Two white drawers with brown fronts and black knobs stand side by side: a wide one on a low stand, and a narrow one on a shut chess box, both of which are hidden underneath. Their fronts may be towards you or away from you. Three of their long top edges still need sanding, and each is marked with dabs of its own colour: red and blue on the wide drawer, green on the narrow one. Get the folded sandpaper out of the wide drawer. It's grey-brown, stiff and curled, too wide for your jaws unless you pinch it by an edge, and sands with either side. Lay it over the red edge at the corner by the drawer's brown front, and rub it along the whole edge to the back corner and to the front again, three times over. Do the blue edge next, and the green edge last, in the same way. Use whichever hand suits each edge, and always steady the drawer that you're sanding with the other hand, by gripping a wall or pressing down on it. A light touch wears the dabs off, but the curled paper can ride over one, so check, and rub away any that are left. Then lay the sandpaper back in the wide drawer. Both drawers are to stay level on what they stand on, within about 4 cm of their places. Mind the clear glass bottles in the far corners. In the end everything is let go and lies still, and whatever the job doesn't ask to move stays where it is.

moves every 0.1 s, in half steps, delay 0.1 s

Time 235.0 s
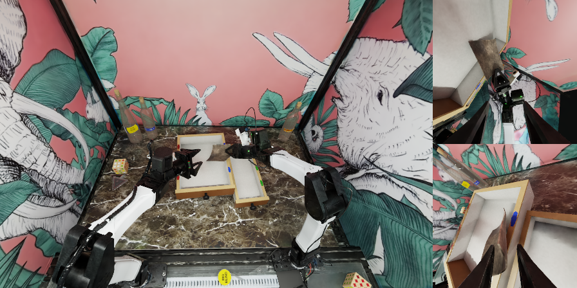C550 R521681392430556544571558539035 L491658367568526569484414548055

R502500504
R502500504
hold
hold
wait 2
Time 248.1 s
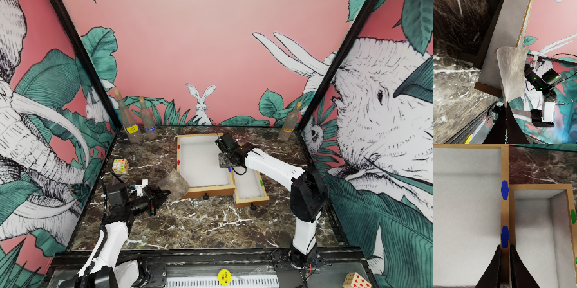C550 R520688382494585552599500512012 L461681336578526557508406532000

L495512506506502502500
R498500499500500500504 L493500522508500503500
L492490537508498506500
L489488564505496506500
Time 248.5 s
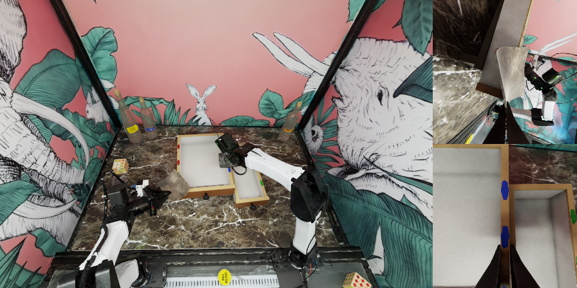C550 R520688382494585552599500512012 L461682337579524556507405531000

L485486589505494506500
L485486596505494506500
L485488599505494506500
L485490602505496506500
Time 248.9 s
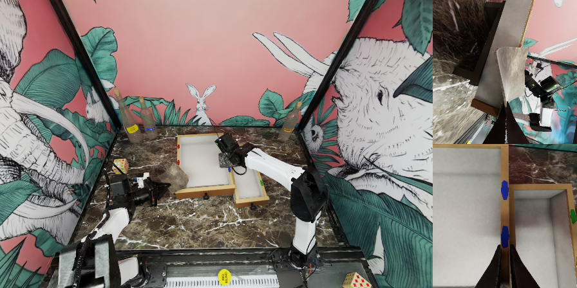C550 R520688382494585552599500512012 L459682347579525556506406533000

L486492605506496505500
L487496606506496505500
L489500604504496505500
L489504600502496504500
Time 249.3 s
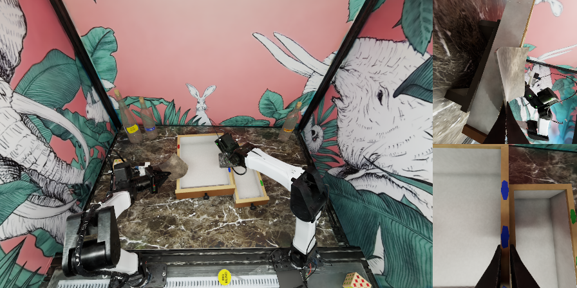C550 R520688382494585552599500512012 L457682361579525556506406534000

L488506599501496506500
L488508599
L489510597499496504500
L490510596
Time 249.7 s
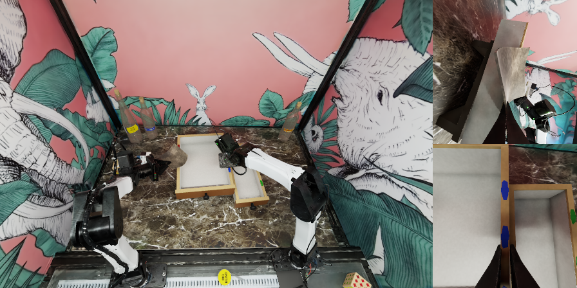C550 R520688382494585552599500512012 L455683376579525556507406533000

L490510596496496502500
L491512594495496504500
L493512595495498504500
L493514595495498504500
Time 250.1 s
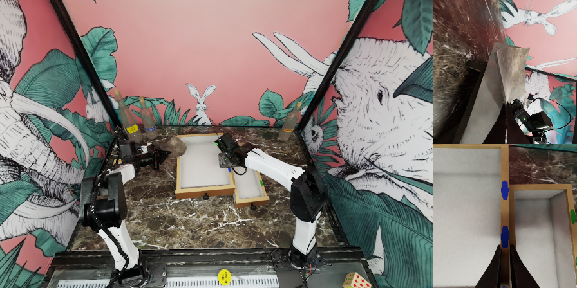C550 R520688382494585552599500512012 L453683390579525556506406533000

L494514591495498504500
L495516589495496504500
L496516588495496504500
L497514573498498503500
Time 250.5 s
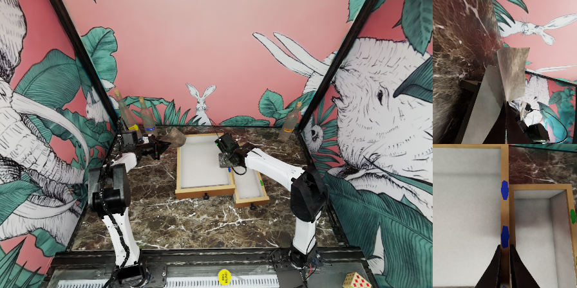C550 R520688382494585552599500512012 L451683404579526556507406534000

L498510559502498504500
L498492519509498504500
L498474493518498506500
L503478460516498505500
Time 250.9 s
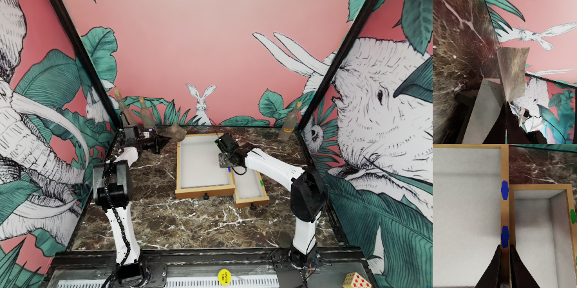C550 R520688382494585552599500512012 L450683411579525556507406532000

L510480434514500505500
L510482430514500505500
L508484430514500505500
L506486429514500505500
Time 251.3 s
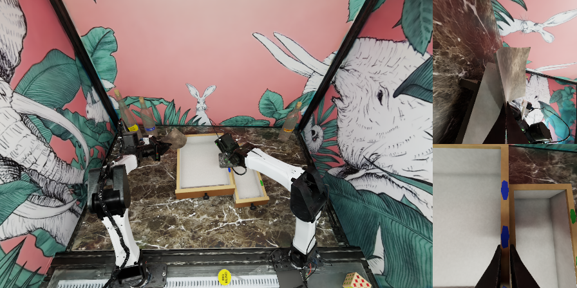C550 R520688382494585552599500512012 L452683399579525556507405531000

L506488426511500506500
L507488425511500506500
L508488423511502506500
L508490423509502504500
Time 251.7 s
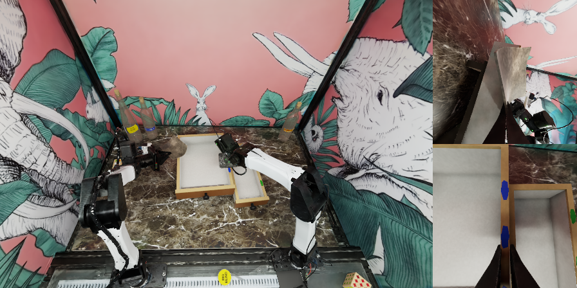C550 R520688382494585552599500512012 L454683386578525557507405531000

L509492422509502504500
L509496422508502503500
L510498420506502502500
L510500420
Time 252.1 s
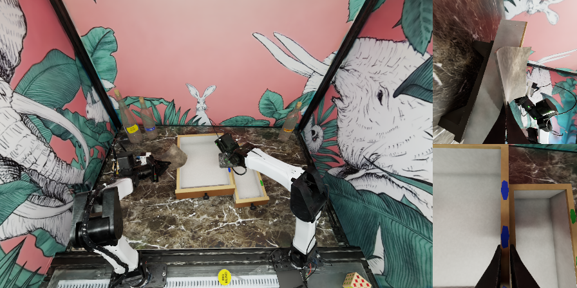C550 R520688382494585552599500512012 L456683371579525557507405531000

L512502418503502502500
L512504418
L512506418500502503500
L511508416
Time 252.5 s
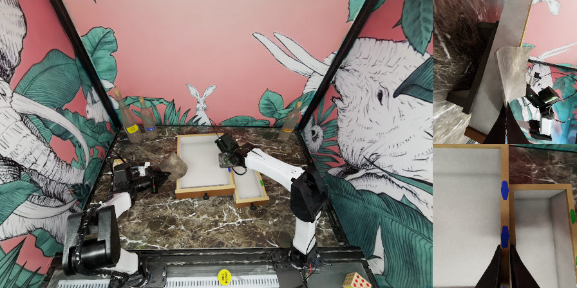C550 R520688382494585552599500512012 L457683358579524557507405530000

L511510416496502502500
L511508416
L513506417494502501500
L510500430499502502500
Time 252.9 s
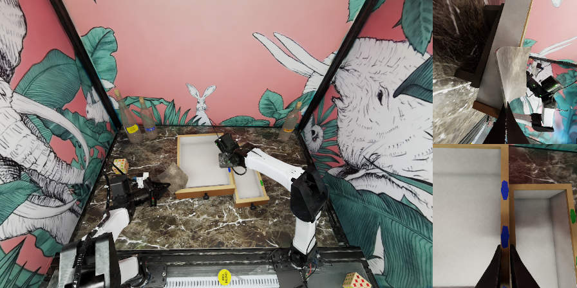C550 R520688382494585552599500512012 L459683344579524557508405531000

L507496445503500502500
L502492491
L498492526504498505500
L494492564
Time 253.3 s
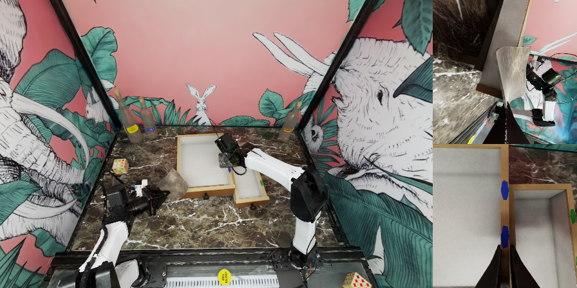C550 R520688382494585552599500512012 L460682337578524557507405531000

L489484590506496505500
L486484598506496505500
L484486601506494505500
L484488604506494505500
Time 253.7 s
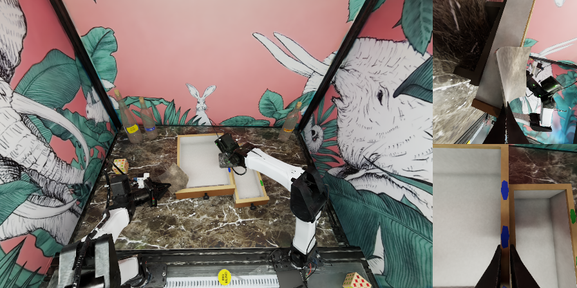C550 R520688382494585552599500512012 L459683347579525556506406533000

L487490603508496506500
L487494606506496505500
L487498606504496505500
L488502602502496504500
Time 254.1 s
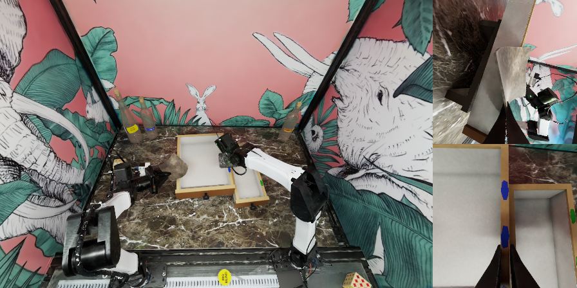C550 R520688382494585552599500512012 L457683361579525556506406534000

L489504600501496506500
L489506600
L490508596499498504500
L490510596
